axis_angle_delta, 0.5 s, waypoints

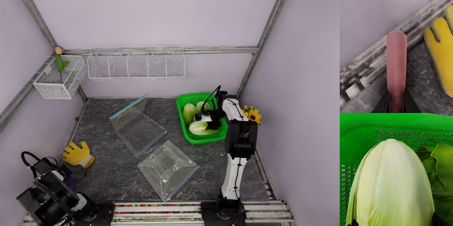R 424 -269 104, 7 42 -90, 98 14 14, 67. L 170 514 24, 35 44 -82, 78 -62 0, 18. Camera -127 -65 894, 63 0 -77, -1 -100 -1

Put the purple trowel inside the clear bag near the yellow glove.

right position: -0.8 0.0 -4.1; rotation: -0.28 0.91 0.30 1.7; gripper: 2.7
left position: -0.3 -0.3 6.8; rotation: 0.76 -0.65 0.04 0.9; gripper: 0.0
